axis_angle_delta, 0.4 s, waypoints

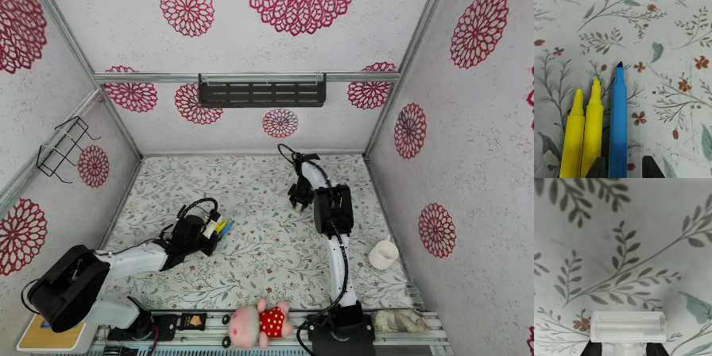R 436 -214 16, -12 8 -99, -46 -89 -1, 32. L 292 109 41, 58 -40 -71, -57 -82 0, 26. Camera -124 -91 875, 64 1 -77, 0 -100 -1

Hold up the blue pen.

right position: 0.0 0.0 0.0; rotation: 0.20 -0.98 0.03 0.1; gripper: 3.2
left position: -0.2 0.1 -2.6; rotation: -0.56 -0.82 -0.15 0.7; gripper: 2.6
